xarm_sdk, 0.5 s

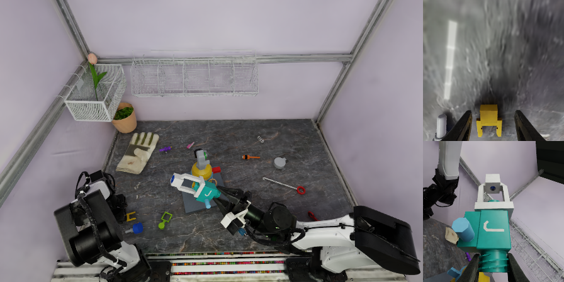R 168 41 287, 47 83 29, 44 -51 74, 33. L 203 423 23, 0 2 -100, 96 27 1, 47. Camera -110 67 878, 63 -2 -77, -2 -100 0
right.set_servo_cartesian([168.5, 40.6, 287.3, 68.8, -37.2, 163.6])
right.set_gripper_position(303)
left.set_servo_cartesian([202.5, 423.3, 22.8, 179.5, -0.9, 105.5])
left.set_gripper_position(435)

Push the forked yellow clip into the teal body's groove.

right.set_servo_cartesian([168.4, 40.5, 287.1, 68.8, -37.3, 163.6])
right.set_gripper_position(0)
left.set_servo_cartesian([196.3, 420.6, 17.4, 180.3, -0.6, 105.8])
left.set_gripper_position(422)
